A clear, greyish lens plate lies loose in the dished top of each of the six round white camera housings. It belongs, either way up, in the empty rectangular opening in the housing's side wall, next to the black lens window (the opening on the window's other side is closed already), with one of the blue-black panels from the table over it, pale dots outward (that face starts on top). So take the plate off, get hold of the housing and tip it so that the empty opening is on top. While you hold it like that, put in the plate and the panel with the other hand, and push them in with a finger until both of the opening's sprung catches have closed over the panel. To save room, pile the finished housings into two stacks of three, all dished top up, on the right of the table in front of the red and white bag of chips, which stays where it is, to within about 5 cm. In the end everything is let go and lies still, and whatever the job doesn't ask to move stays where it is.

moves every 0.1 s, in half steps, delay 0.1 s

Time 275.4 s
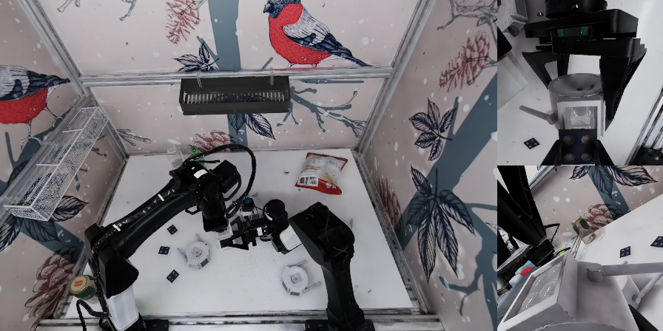C549 R473690338404501473479558579078 L473675339509600500523498403027

L508498500
L508498497
L508498497
L506498497
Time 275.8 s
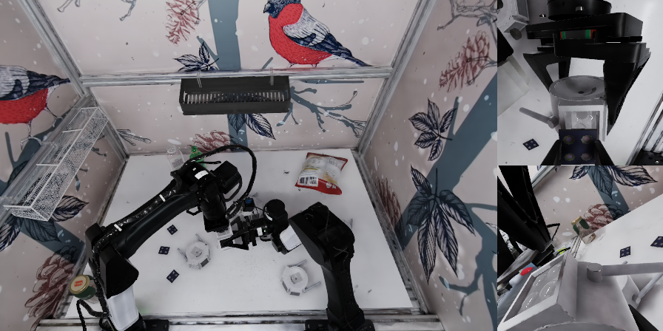C549 R473690338404501473479558579078 L473675340509600501524499403027

L504496499
L503496500
hold
hold
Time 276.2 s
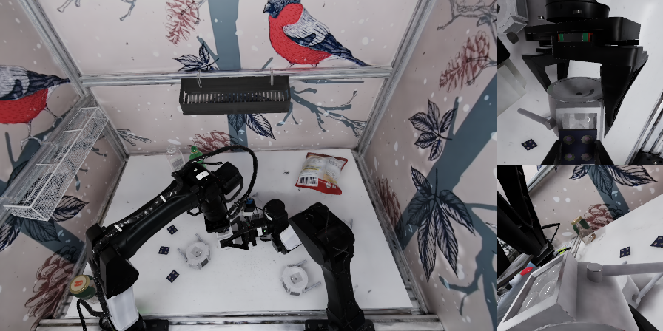C549 R473690338404501473479558579078 L474675339509600501525499403027

hold
hold
hold
hold
hold
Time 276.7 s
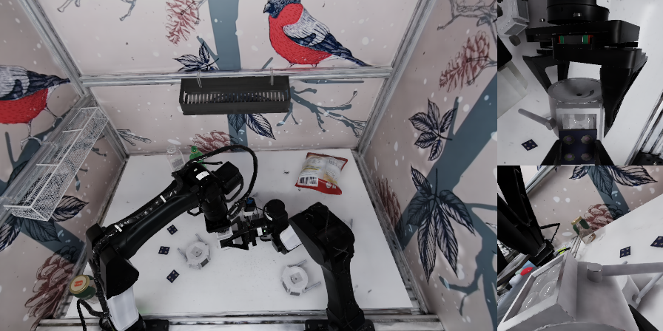C549 R473690338404501473479558579078 L474675339509600502526499403027

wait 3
L500506500497500497500
L500512500497498494500
L499518499497496494500
L497520497496496493500
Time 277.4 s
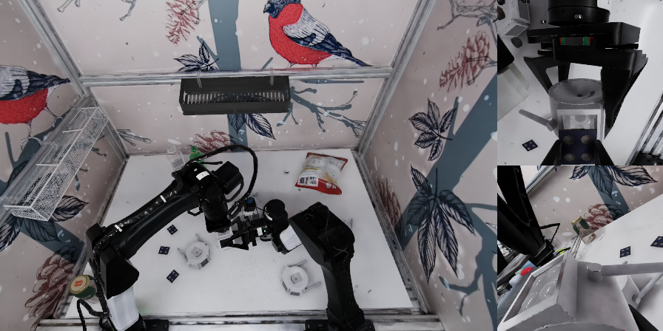C549 R473690338404501473479558579078 L475675339510600502526499403027

L500514497496498493500
L501508499499498493500
L500502497500498492500
L499500496499498493500
